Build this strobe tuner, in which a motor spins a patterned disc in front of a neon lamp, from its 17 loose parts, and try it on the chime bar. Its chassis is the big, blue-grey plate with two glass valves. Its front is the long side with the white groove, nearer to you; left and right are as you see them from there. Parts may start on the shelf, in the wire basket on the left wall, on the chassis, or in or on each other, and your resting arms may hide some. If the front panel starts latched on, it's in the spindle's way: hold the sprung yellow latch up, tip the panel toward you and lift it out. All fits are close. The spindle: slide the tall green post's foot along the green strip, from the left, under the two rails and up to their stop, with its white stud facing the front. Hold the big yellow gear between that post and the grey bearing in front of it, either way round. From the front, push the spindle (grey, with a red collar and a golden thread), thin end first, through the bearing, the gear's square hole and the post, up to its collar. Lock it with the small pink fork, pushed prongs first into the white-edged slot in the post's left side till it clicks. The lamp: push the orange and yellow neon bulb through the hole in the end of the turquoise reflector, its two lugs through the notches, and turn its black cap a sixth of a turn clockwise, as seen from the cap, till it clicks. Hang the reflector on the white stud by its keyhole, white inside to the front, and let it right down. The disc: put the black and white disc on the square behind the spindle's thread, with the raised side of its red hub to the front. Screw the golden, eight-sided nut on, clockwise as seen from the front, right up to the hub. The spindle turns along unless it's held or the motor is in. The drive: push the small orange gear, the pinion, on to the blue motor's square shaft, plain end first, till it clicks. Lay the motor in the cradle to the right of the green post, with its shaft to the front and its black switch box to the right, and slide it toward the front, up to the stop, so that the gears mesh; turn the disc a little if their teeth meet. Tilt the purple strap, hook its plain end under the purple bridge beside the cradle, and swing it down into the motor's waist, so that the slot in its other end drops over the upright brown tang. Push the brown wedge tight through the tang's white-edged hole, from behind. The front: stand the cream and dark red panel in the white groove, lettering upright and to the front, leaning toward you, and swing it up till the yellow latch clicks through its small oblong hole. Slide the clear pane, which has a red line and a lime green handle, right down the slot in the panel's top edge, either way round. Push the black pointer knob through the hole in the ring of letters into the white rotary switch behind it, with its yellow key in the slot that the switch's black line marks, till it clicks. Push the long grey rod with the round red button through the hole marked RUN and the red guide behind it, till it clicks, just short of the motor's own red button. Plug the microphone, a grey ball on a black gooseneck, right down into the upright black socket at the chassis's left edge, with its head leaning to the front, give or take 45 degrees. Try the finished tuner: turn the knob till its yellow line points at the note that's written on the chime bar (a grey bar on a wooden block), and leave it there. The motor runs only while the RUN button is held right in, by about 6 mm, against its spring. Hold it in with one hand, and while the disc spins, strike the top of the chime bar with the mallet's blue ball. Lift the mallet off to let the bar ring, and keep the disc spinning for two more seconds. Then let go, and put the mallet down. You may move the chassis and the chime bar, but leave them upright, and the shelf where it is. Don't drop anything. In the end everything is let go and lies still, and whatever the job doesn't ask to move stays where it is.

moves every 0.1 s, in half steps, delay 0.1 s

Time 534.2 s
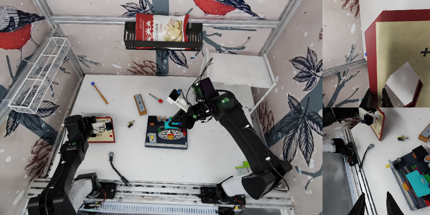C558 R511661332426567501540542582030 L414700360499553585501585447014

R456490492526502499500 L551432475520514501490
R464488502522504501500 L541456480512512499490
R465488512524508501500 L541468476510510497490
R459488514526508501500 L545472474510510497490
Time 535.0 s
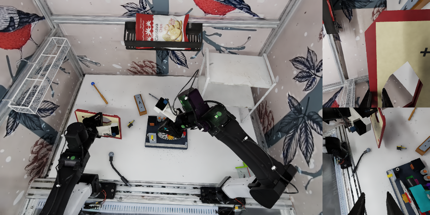C558 R498660326428568515537519591030 L433677352518526595491596475014

R445478519536512504500 L548492471516508497490
R439478521538512504500 L549484473520508497490
R441480521536512506500 L545478477522506497490
R435486526532512506500 L547468477528506496490
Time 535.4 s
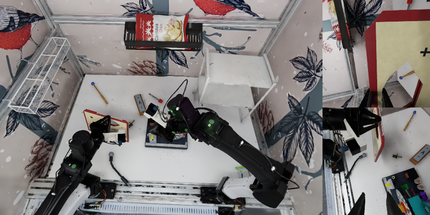C558 R491659324429566526537503593030 L445674346530517594489598486014

R434494534528512506500 L545464477530504496490
R432500536526510507500 L543466480528504496490
R446502533518510505500 L520474491522498497490
R463496526512508505500 L512474495520494497490
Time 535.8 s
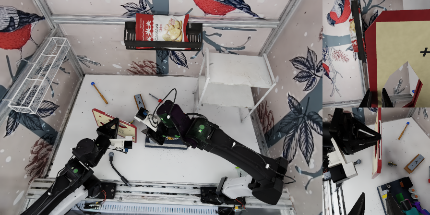C558 R483661326431563534539493592030 L455669341540504592490600500014

R475488521510506507500 L510476497518494497490
R479484517509504510500 L520480491516500497490
R479486515506504508500 L518484495514500497490
R479488513504502508500 L512490497512498499490
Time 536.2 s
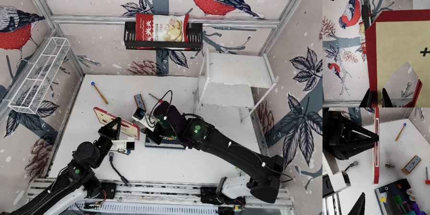C558 R483660327431562537540491591030 L457665340540496591492599508014

R482492509504502506500 L510494497510498499490
R486492507 L510496497508498500490
R492492502 L512498497508498500490
R496494502 L512500497506500500490
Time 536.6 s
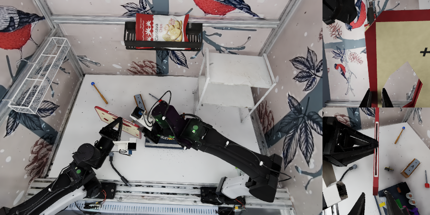C558 R480660328430560538541490591030 L459662338542491590492599514014

L510502499
L504504502
L502508502
L502508502
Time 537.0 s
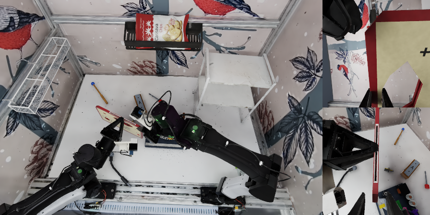C558 R480659329429559538541490591030 L460661338543490590492599515014

L502508502
L502510502
L500510502
L500508502
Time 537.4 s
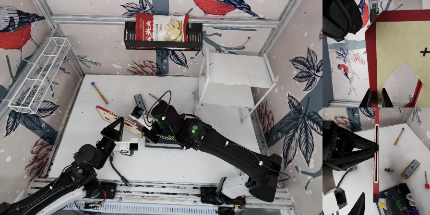C558 R480659329429559538541491591030 L461662338542489590492599515014

hold
hold
hold
hold
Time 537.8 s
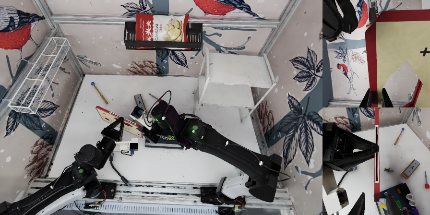C558 R480659329429559539541490591030 L460662338541489591492599515014

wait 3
R490512509
R481522517496500498500
R477524519
R475520519
